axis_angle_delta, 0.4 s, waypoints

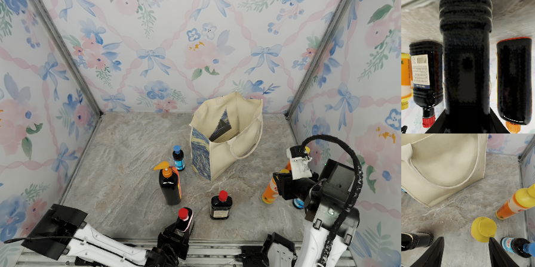R 188 -317 289, 75 14 -64, 18 -98 0, 52. L 77 13 112, 86 -31 -41, 35 94 2, 39. Camera -112 -52 856, 64 1 -77, 1 -100 0

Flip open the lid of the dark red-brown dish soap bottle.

right position: -0.1 5.2 0.9; rotation: 0.51 0.57 0.65 15.8; gripper: 5.2
left position: 0.3 -0.1 5.3; rotation: -0.69 -0.70 0.17 4.8; gripper: 0.0
